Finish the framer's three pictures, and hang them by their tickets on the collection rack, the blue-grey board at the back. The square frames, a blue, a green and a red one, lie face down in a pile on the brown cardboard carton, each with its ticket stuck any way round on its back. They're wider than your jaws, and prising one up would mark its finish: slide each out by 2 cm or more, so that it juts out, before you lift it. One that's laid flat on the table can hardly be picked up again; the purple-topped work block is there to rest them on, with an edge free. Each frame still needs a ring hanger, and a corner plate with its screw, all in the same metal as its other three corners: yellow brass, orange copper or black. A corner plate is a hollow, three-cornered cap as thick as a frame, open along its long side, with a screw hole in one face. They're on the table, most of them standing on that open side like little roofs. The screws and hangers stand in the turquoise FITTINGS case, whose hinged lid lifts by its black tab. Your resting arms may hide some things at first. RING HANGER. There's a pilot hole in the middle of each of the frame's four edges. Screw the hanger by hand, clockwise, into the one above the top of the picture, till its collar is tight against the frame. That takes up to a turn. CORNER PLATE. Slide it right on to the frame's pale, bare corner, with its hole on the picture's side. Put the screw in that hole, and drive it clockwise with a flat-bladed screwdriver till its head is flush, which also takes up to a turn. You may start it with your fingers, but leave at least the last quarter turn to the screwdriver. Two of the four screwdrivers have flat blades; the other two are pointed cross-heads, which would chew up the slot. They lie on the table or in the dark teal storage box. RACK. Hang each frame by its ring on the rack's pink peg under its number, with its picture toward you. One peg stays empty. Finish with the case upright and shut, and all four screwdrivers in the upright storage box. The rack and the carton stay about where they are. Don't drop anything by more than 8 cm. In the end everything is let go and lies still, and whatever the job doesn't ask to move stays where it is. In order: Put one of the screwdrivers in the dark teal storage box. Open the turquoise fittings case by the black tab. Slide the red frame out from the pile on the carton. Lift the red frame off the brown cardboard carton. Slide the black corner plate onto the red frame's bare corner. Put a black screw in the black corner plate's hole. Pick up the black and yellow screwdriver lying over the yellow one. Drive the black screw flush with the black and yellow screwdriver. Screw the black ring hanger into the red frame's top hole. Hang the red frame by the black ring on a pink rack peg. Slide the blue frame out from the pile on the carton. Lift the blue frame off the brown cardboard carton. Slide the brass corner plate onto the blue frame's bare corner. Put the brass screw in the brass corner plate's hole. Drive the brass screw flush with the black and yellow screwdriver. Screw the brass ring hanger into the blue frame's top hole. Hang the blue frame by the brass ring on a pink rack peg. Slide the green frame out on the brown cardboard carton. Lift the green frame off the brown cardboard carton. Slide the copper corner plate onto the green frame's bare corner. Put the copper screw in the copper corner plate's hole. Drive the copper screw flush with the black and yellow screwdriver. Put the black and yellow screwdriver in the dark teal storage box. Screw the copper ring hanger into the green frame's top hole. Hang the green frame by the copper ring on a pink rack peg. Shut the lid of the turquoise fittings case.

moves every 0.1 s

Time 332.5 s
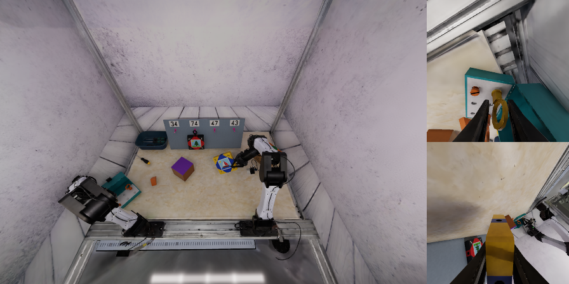C549 R531696369428567484472451417030 L355713322502599511407498537029

L502506499
L501503499
hold
hold
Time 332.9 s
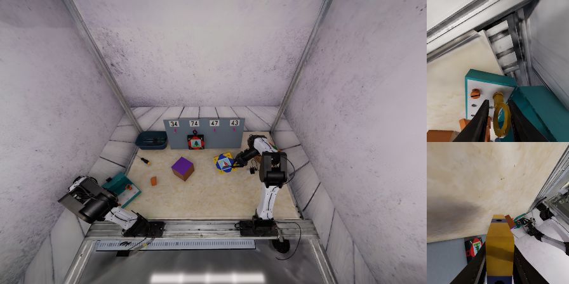C549 R531696369428567484472451417030 L355715322503599511407499537029

hold
L500500500500500500472
L500500500500500500472
L500500500500500500488
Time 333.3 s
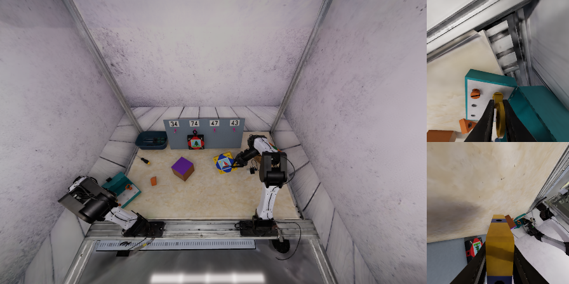C549 R531696369428567484472451417030 L355715322503599511407499537013

L500500500500500500489
L500500500500500500489
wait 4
L501492499
L502484499
L504476498499500498490
L506468497
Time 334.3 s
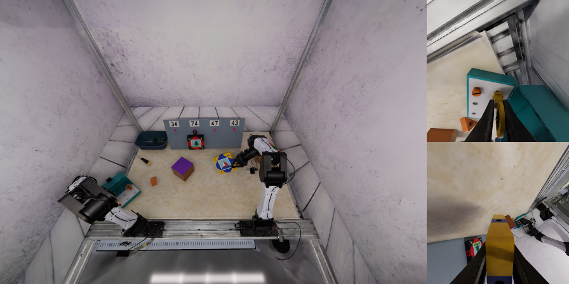C549 R531696369428567484472451417030 L356713321505599510407501537012

L506459496499500498490
L504451497
L500454500501500501490
L496460502502500503490
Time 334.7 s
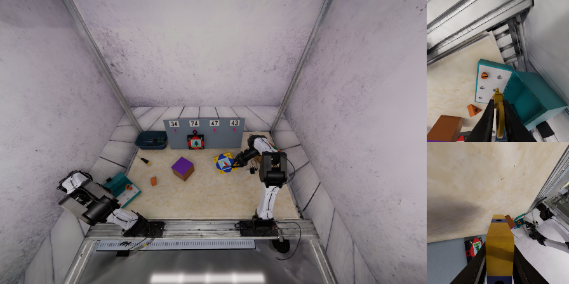C549 R531696369428567484472451417030 L357702321507599509407503537012

L495473502502500504490
L495481502502500504490
L494486502502500504490
L494487502502500504490
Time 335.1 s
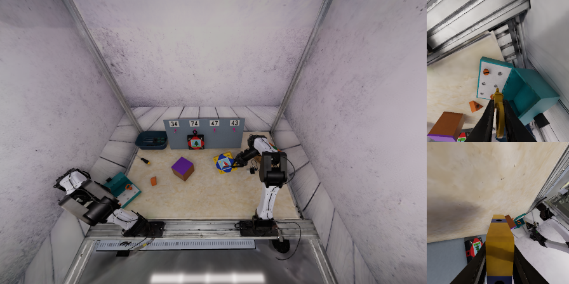C549 R531696369428567484472451417030 L357699321507599509407503537012

L494488502502500504490
L494488502502500505490
L494490502502500504490
L495493501501500503490
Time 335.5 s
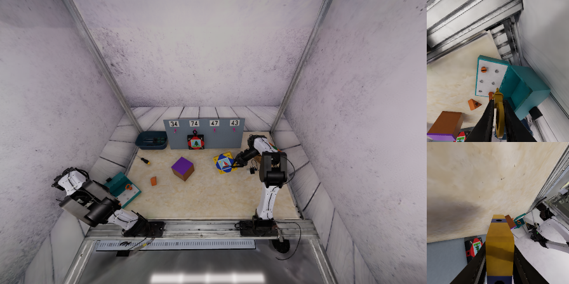C549 R531696369428567484472451417030 L355696322504599511407499537012

L499498499
L501502498
L501502498
L501502498
L501502498
L501502498
L501502498
L501502499
L502502499
L502502499
R496500505509495495490 L506499511504503500490
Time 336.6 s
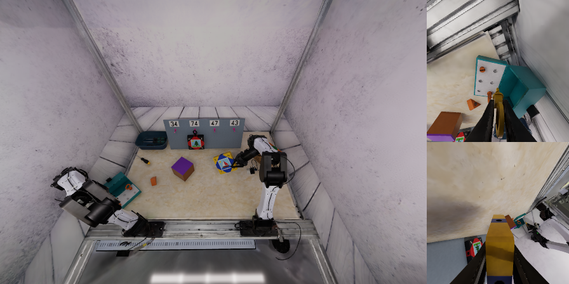C549 R531696369428567484472451417030 L355695322503599511407498537012

R492499510517491490490 L509497523508505500490
R485492521530486484490 L518491544516511501490
R479483529542482480490 L525483562523515502490
R479471536547483479490 L537474575530520502490
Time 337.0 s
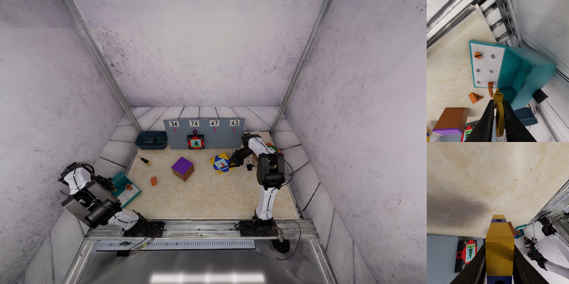C549 R525696372440579490481473406030 L361694333504598522413493548012

R482465542549486480490 L545468581533522501490
R484465543546490481490 L554464580534524499490
R484464545545493482490 L558462577534525498490
R482460544544496484490 L563459571534526496490
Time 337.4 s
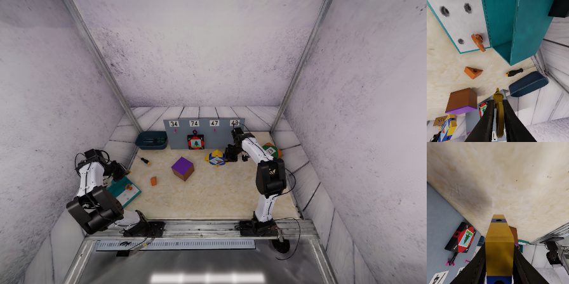C549 R518689378455588512494510401030 L378685355513588546428477566012

R481455544544498486490 L566457567534527495490
R481451543544501489490 L569453563534528495490
R481450542543503490490 L573451559534529494490
R481449541542506493490 L576448553534529493490
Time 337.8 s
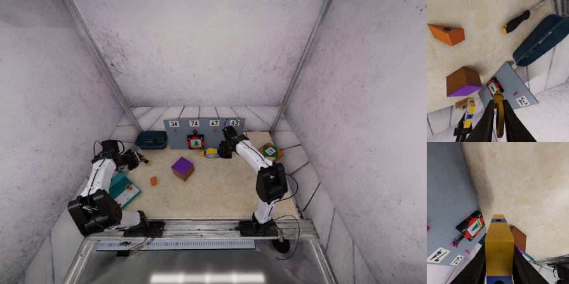C549 R510682384464586536502539408030 L399676372533572561448460576012

R481445540542508495490 L579445548534529492490
R481442538542511498490 L581444541533529490490
R481438536543513500490 L584443535532530489490
R481434533542514503490 L585444526530530488490
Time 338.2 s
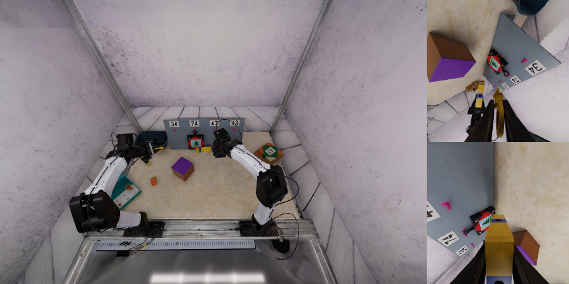C549 R503677389472577557505561421030 L424665382557553563467444576012

R481431529542514506490 L586445520528530487490
R482430524538513508490 L579446511525528488490
R484431520536512510490 L572448505523525488490
R488435516530510511490 L556455501519520490490
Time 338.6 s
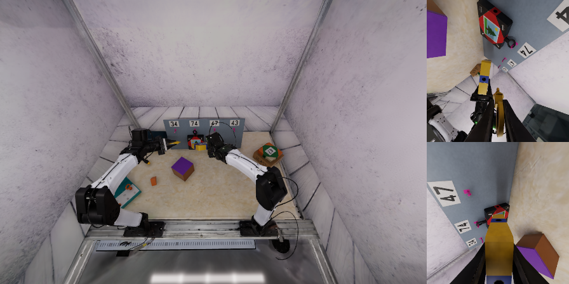C549 R496671391475564573504576435030 L448656384576537553481435573012

R491441513526508511490 L544464499515516492490
R497446512522508510490 L527471501511510494490
R500450512519507510490 L516476502510507495490
R501453511518507510490 L510479503509505496490
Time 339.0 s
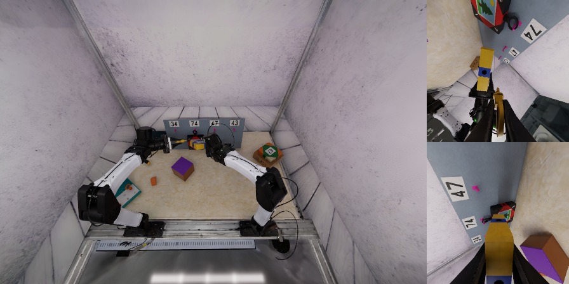C549 R494669392476559577503580440030 L455652383581532548484432572012

R501454510517506510490 L508481503508504496490
R501454510517506510490 L508482502507504497490
R501454510516506510490 L507483502507504497490
R500456510515505509490 L507484502507504497490
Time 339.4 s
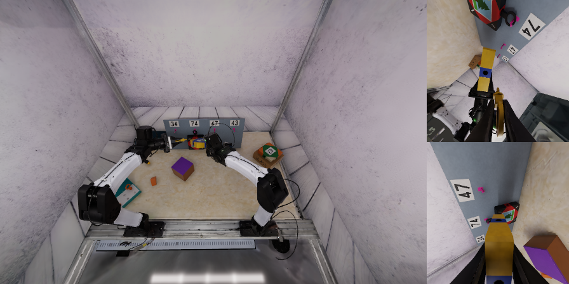C549 R495664392477554581499583444030 L456650383583529548484430570012

R498465509513504508490 L505488502506503498490
R496476509510502506490 L503493501503502499490
R495485507507501505490 L501497501
R496491505504500503490
